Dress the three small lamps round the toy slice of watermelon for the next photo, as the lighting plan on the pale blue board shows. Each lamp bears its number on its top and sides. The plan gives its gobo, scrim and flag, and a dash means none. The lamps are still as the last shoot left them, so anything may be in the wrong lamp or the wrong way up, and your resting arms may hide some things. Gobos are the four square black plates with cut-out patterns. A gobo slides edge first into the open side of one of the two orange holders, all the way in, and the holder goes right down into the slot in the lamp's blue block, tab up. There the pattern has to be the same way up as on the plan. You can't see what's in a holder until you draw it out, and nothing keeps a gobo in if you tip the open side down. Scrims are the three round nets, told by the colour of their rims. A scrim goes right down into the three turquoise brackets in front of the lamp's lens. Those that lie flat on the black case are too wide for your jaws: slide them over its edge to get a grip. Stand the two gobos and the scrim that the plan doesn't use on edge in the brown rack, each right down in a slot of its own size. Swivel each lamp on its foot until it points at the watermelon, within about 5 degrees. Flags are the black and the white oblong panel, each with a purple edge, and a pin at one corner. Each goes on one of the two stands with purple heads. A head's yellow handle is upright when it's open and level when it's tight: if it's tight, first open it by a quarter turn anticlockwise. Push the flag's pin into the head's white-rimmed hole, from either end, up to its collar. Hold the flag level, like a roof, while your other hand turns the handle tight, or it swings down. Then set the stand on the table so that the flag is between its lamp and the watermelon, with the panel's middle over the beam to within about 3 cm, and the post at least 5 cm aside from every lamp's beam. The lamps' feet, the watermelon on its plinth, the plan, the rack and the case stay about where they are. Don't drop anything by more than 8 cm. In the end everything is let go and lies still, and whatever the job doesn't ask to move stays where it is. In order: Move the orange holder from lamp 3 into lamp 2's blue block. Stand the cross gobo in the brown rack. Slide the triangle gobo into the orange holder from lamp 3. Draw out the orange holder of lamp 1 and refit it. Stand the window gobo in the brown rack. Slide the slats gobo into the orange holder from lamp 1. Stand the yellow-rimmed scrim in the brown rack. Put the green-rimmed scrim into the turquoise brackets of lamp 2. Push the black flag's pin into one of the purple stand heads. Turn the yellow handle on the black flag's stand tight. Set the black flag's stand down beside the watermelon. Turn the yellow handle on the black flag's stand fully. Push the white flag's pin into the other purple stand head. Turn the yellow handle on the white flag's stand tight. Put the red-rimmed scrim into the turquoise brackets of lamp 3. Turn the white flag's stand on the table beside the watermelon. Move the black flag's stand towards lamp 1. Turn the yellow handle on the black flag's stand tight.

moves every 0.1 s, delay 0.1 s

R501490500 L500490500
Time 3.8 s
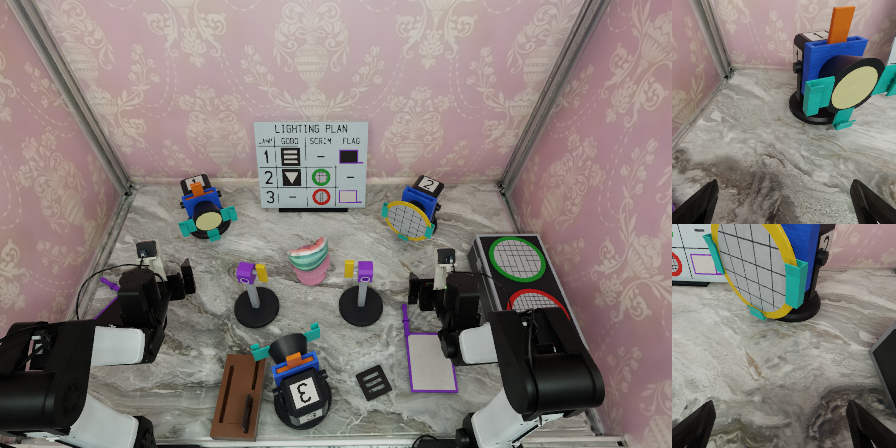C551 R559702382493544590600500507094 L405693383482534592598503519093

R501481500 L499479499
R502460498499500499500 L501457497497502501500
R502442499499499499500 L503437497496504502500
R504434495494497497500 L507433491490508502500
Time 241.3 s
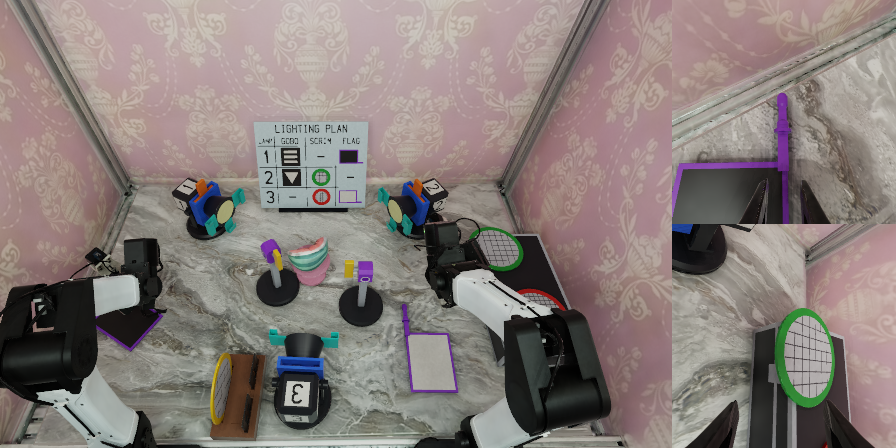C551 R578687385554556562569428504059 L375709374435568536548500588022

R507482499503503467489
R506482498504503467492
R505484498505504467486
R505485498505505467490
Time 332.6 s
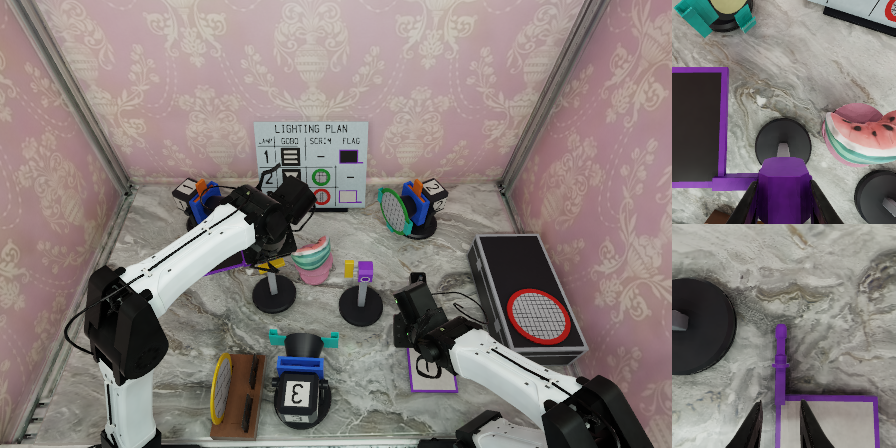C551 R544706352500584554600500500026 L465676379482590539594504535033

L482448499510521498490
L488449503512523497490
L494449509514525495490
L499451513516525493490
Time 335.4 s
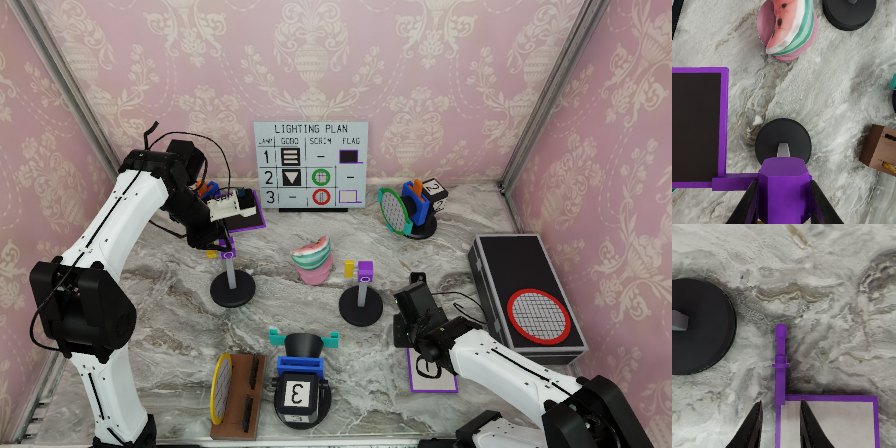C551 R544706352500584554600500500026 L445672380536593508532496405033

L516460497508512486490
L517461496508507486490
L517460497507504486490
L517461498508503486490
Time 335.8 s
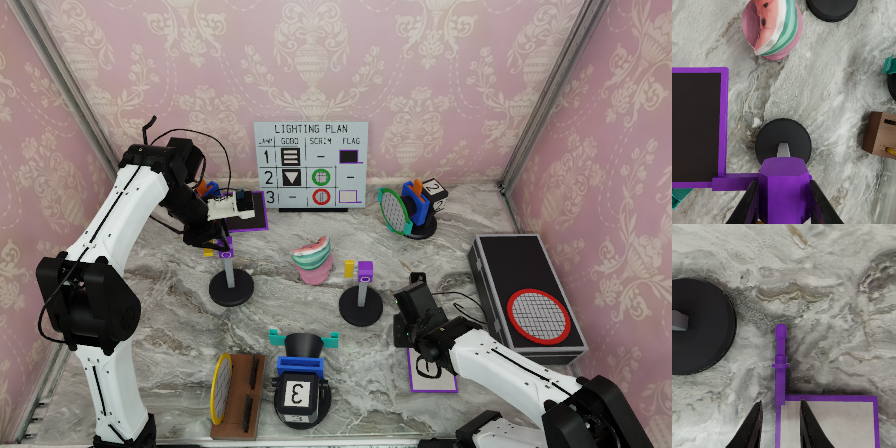C551 R544706352500584554600500500026 L445672380537593504522496403033

L517461500508502486490
L517463500508502487490
L516466500507502488490
L513472499506502490490
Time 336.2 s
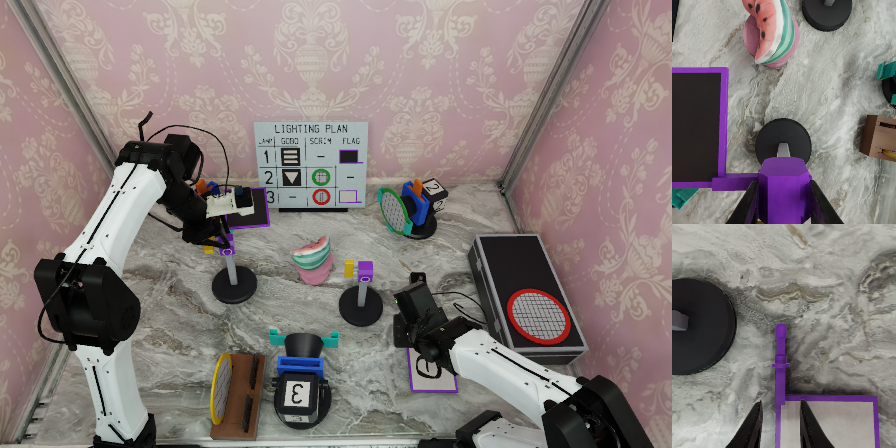C551 R544706352500584554600500500026 L446668380541591506521497402033

L511479497504501492490
L508486496502501494490
L505491497501500496490
L504496500
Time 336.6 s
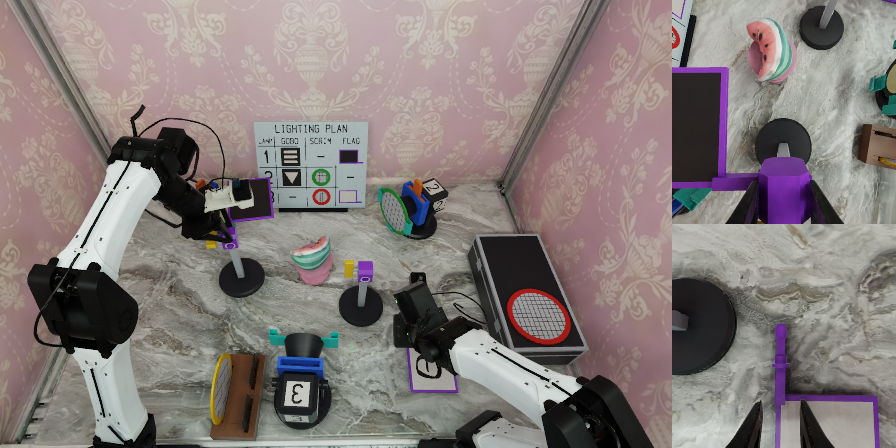C551 R544706352500584554600500500026 L448663379547588509520499402033

L502499502
L501500504
L501500504
L501500504
L501501503
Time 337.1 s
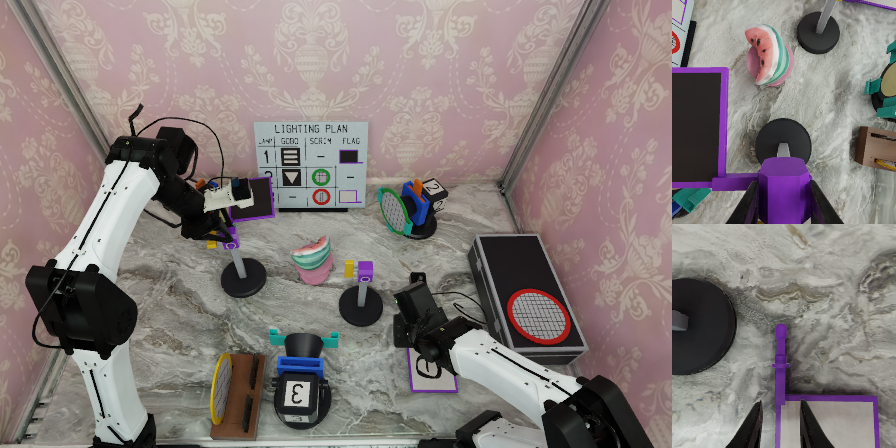C551 R544706352500584554600500500026 L449662379548587508519499402033

L501501503
L501501503
L501501502
L501502501
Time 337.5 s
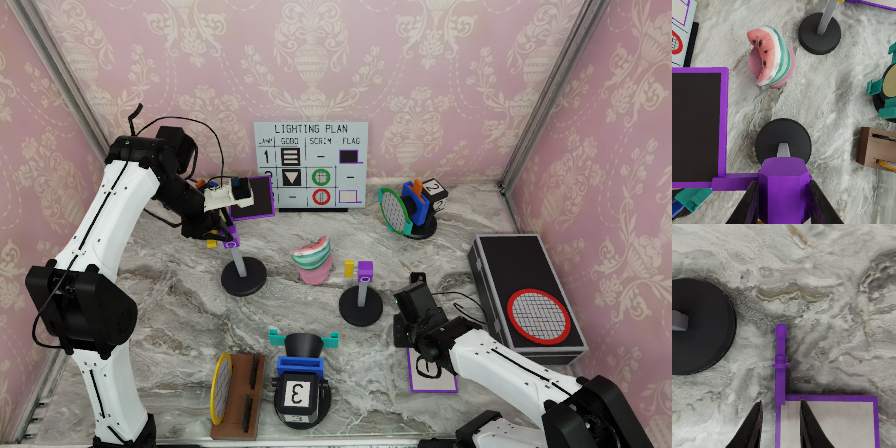C551 R544706352500584554600500500026 L449662379548587509520500402033

L500502501
hold
hold
hold
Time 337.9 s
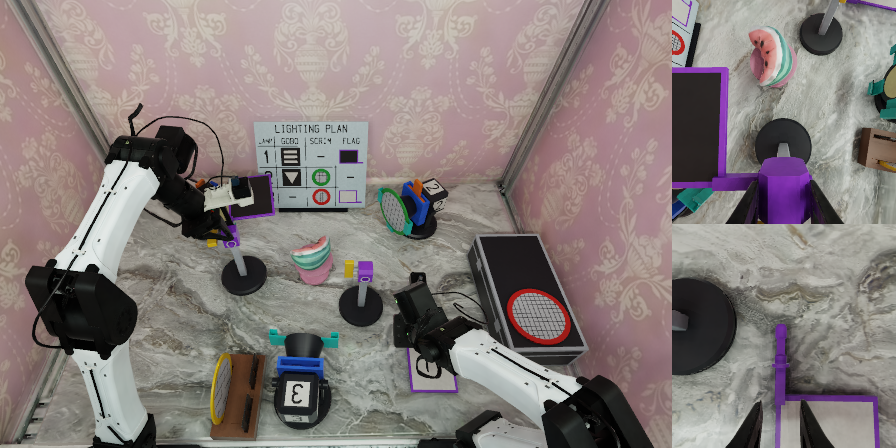C551 R544706352500584554600500500026 L449662380548587510520500402033

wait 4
L499510500
L498518500
L497527499
L495528498
L495519498
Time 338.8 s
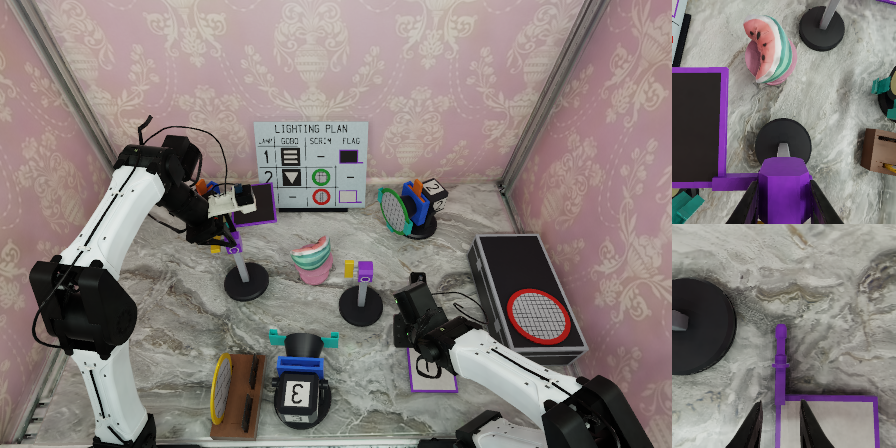C551 R544706352500584554600500500026 L449670380548587507520497402033

L496511500505500500490
L497506501506500500490
L498504501505501500490
L498504500504501500490
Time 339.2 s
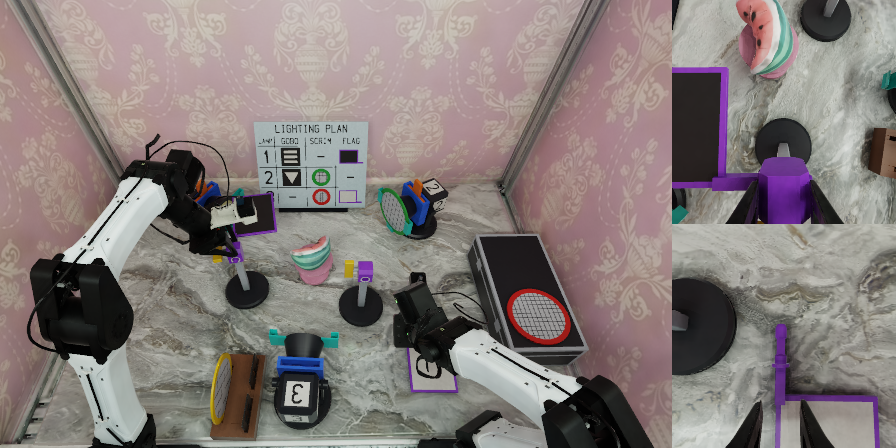C551 R544706352500584554600500500026 L449676379548587507520497402033

L498507499
L498506499
L498506500
L498506501
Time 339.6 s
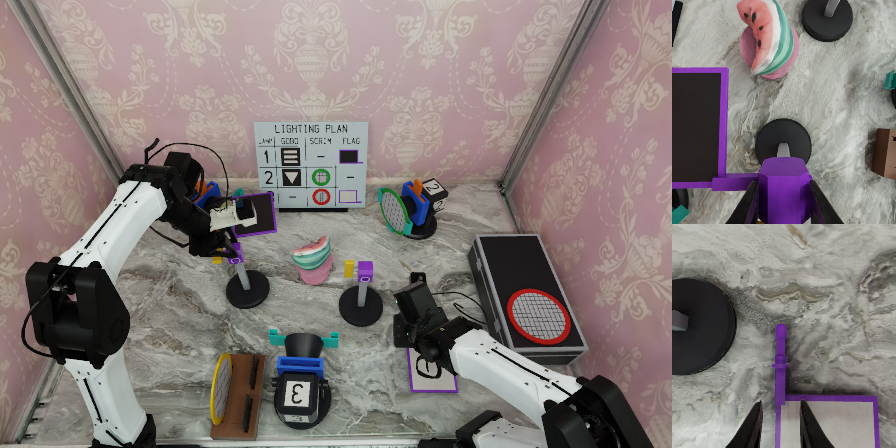C551 R544706352500584554600500500026 L449676379549587509520499402033

L498506501
L498506501501501501523
L498506501501501501524
L497506501500500501521
L490517495495499506500
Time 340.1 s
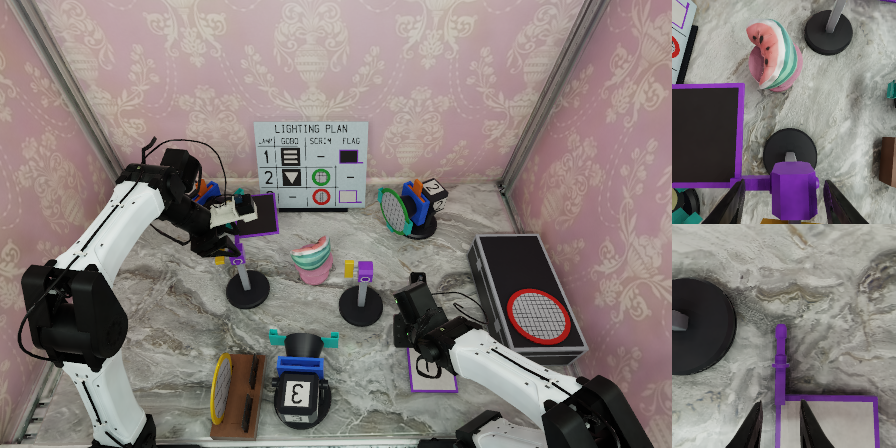C551 R544706352500584554600500500026 L451672381554583515519505402055

L488526493491498508500
L489526493491498508500
L488514494492498508500
L487504495493499508500
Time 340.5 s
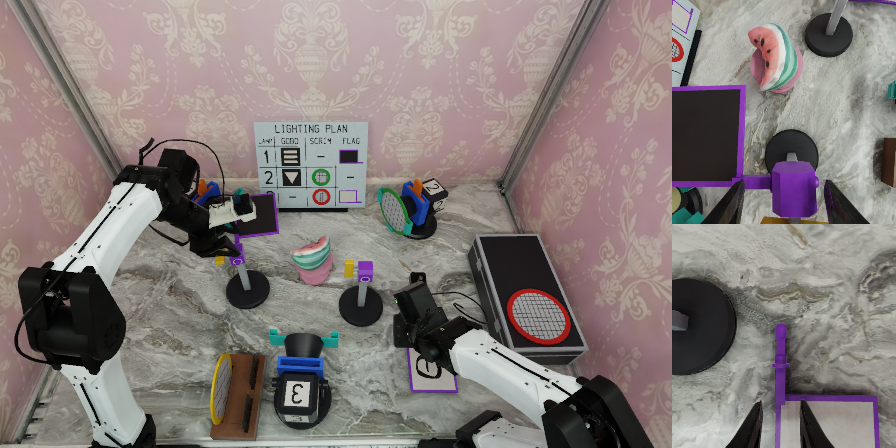C551 R544706352500584554600500500026 L450673380554583514519504402056

L487492496495499506500
L488482498498499505500
L491488497498499504500
L493496497497500504500
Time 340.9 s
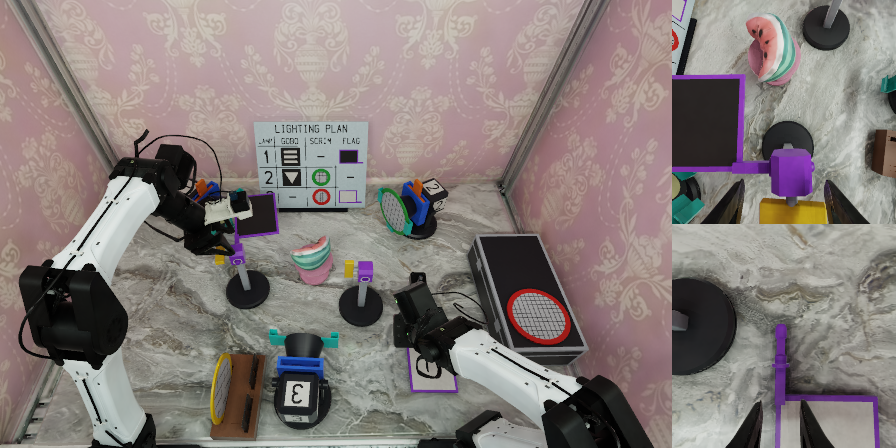C551 R544706352500584554600500500026 L448670380551585512519502402056

L495503497497500504500
L495503499498499503500
L495503500499499503500
L496503501499499503500
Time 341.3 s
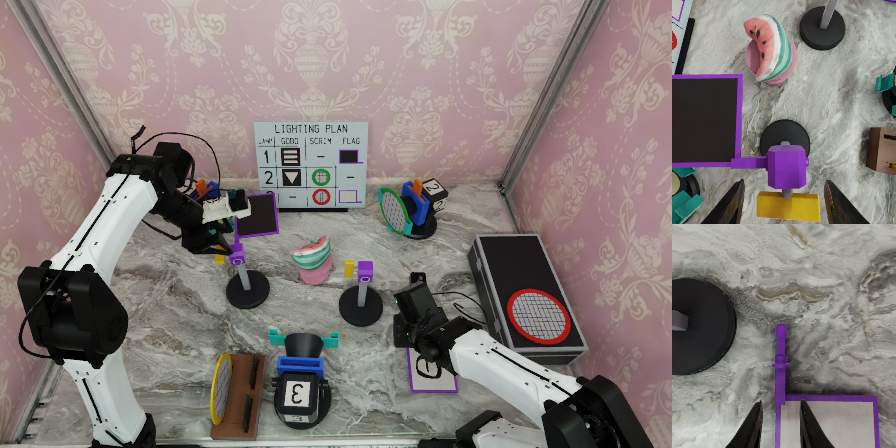C551 R544706352500584554600500500026 L447669379551585511519501402056

L496503501499499503500
L497502501
hold
hold
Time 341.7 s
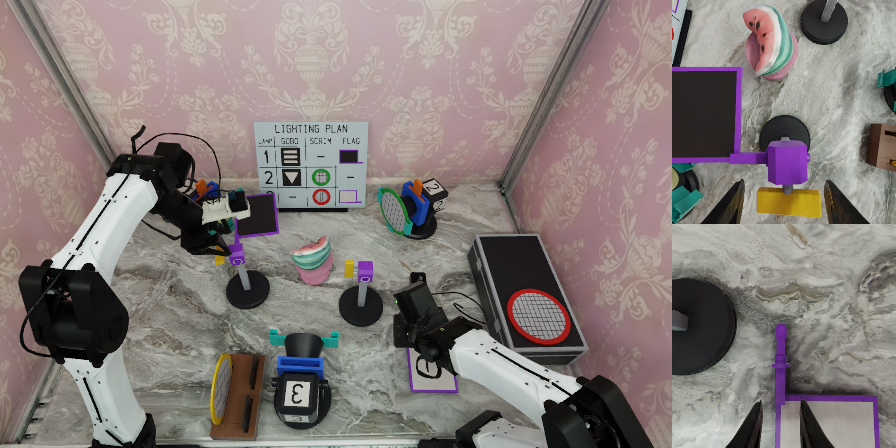C551 R544706352500584554600500500026 L446670379549587510520500402056

hold
hold
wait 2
R499508503 L495502500
R499515507 L489505501
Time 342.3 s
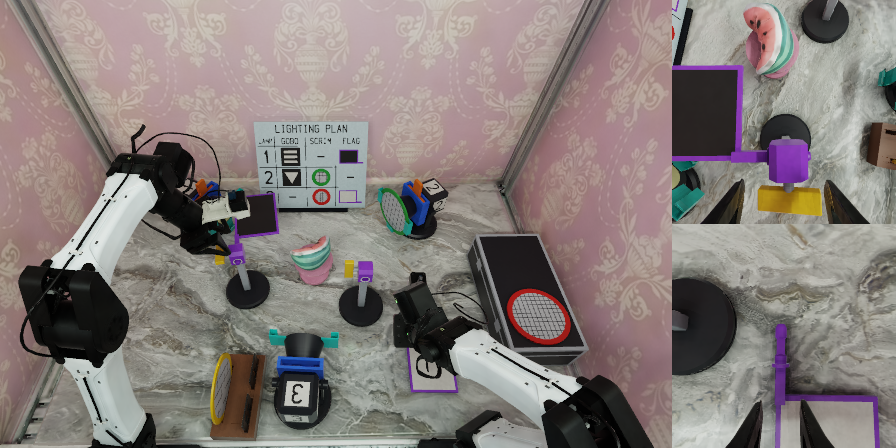C551 R544706352500584554600500500026 L446670379548587510520501402056

R499520509500501500500 L486507500
R500520509 L488510499499501499500
R500517507 L494511497
R499514505 L499511497499502498500
